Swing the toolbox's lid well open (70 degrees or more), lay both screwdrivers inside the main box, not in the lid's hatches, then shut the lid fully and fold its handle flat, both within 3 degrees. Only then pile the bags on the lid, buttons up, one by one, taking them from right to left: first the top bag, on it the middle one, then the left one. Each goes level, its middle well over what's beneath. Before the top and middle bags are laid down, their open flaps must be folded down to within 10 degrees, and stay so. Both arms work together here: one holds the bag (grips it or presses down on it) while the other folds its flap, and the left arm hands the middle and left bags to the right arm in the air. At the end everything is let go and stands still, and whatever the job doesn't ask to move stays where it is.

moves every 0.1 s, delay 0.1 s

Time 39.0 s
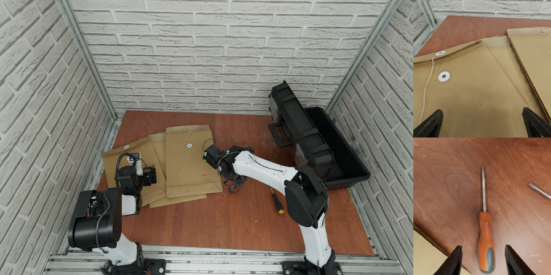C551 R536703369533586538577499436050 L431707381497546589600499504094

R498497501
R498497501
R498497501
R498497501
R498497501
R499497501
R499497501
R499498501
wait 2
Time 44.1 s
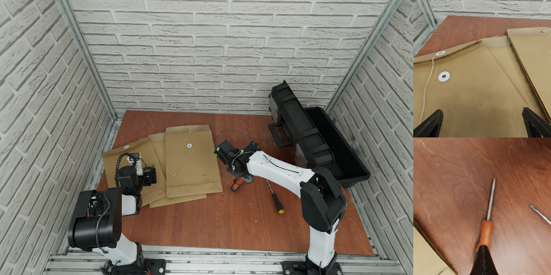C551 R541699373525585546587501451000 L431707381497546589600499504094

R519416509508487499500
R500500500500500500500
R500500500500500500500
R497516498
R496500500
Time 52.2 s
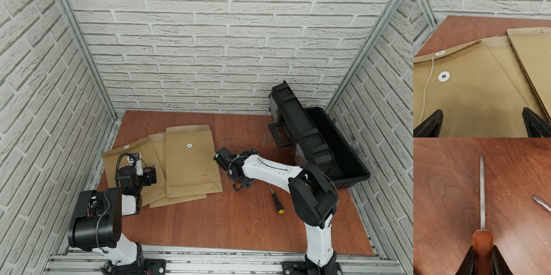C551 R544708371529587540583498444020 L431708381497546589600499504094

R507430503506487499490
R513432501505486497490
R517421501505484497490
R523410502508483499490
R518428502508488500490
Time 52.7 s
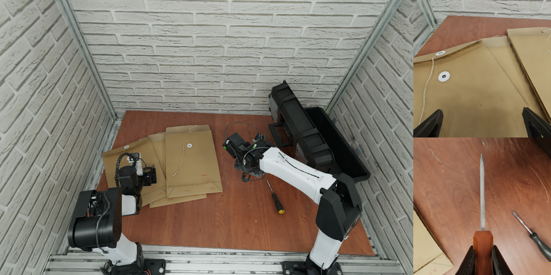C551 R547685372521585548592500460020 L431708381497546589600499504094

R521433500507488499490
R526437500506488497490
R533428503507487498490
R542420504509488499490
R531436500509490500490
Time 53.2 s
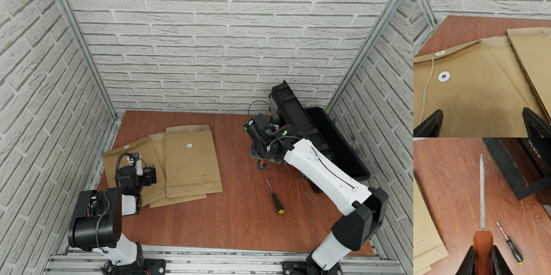C551 R557663374515583553596500473020 L431708381497546589600499504094

R531441499508490499490
R536447500507490498490
R545440505508490499490
R549443506509492499490
R542449503509491499490
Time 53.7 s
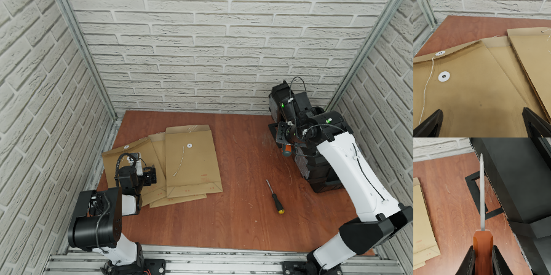C551 R574645377511580559598501480020 L431708381497546589600499504094

R534457501508490499490
R521467500507491500490
R523471503507492500490
R527475506507492500490
R534475510507492499490
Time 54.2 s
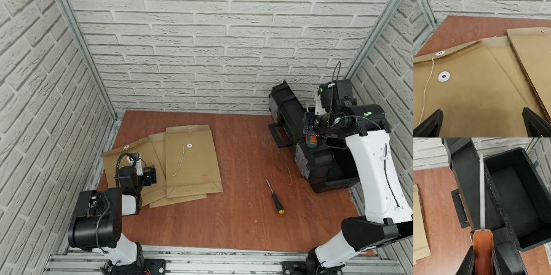C551 R589635378507579561599502486020 L431708381497546589600499504094

R526477510507494499490
R522486512506492499490
R524494512505490499490
R532498515505490499490
R525497515506493499490
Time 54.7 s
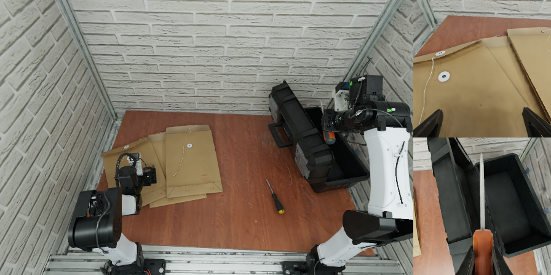C551 R603634380504579562599502490020 L431708381497546589600499504094

R519503518506491499490
R516509520506490499490
R522513521506490499490
R520506520507493498490
R517508521507493498490
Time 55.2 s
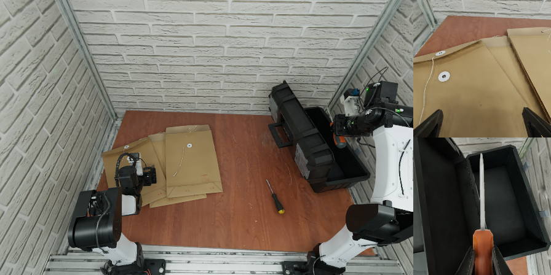C551 R614643382499582558600504496020 L431708381497546589600499504094

R515512521507492497490
R517519521506492498490
R516513519507494497490
R514513521507494497490
R512515521507494497490
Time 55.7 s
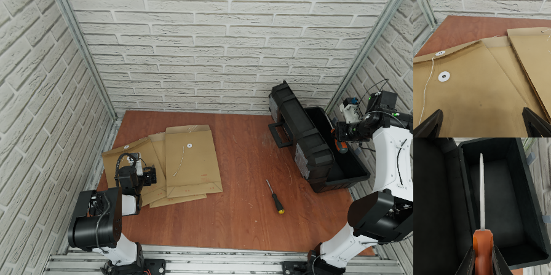C551 R621656386495584555600504502020 L431708381497546589600499504094

R515521522506494497490
R513516519506495498490
R512517519506495497490
R511518520507495497490
R512524520506495497490
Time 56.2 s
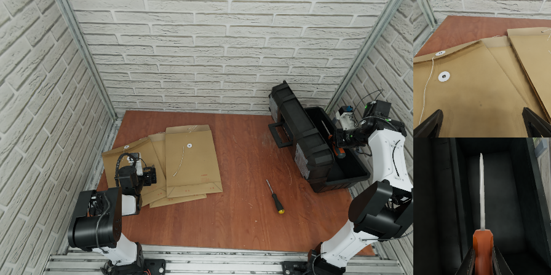C551 R625668388493585552600504507020 L431708381497546589600499504094

R511518519506496498490
R512519519506496497490
R512519519507496497490
R513525520506496497490
R511519518505496498490
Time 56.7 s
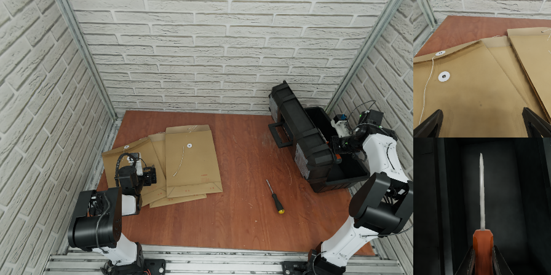C551 R629682391491586550599504510020 L431708381497546589600499504094

R512520518505496497490
R512521518506496497490
R513527518506496497490
R511521517505497498490
R512522517505497498490
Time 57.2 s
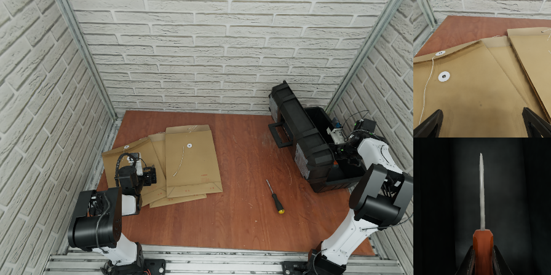C551 R632697392490588547599505513020 L431708381497546589600499504094

R513520518506496497490
R514523517506496497490
R512518515505497498490
R510514514506497498490
R509508515506497498490
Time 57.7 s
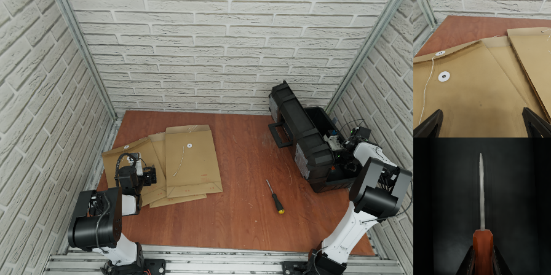C551 R636709394489589545599504516020 L431708381497546589600499504094

R509507514506497498490
R507505513506498499490
R507503512506498499490
R506501512506498499490
R506501512505498499490
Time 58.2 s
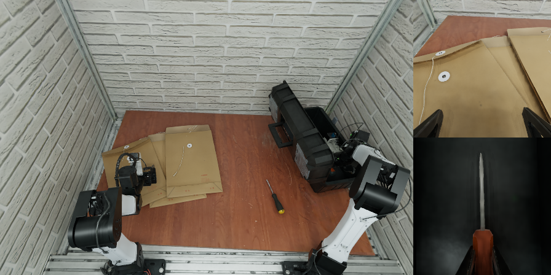C551 R638715395489588545598504518020 L431708381497546589600499504094

R505503511504498499490
R505502510504499499490
R506501511505499499490
R506498511505499498490
R505496511505499499490
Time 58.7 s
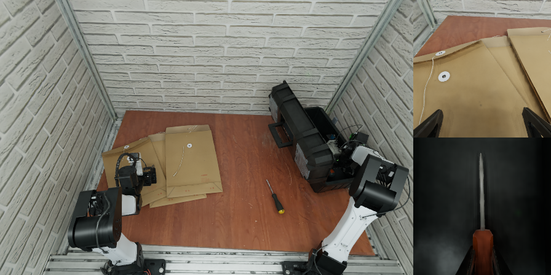C551 R639718396488589545598504518020 L431708381497546589600499504094

R503495510505499499490
R503495509505499499490
R503495509504499499490
R502495509504499499490
R502495508504499500490
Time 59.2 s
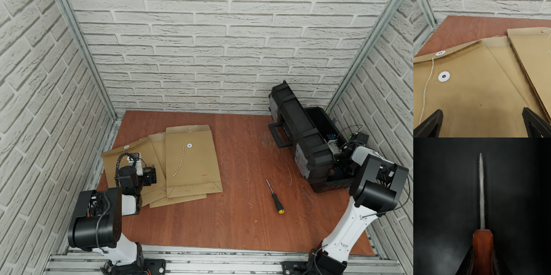C551 R640718396489588546598503519020 L431708381497546589600499504094

R502495507503500500490
R502495505
R502496504
R502496503
R502497503
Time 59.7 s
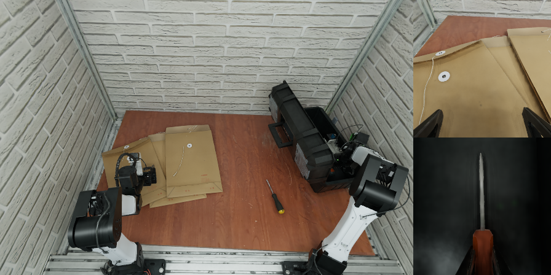C551 R640718398488587548598503520020 L431708381497546589600499504094

R501498502
hold
hold
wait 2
R500500499500500500514
hold
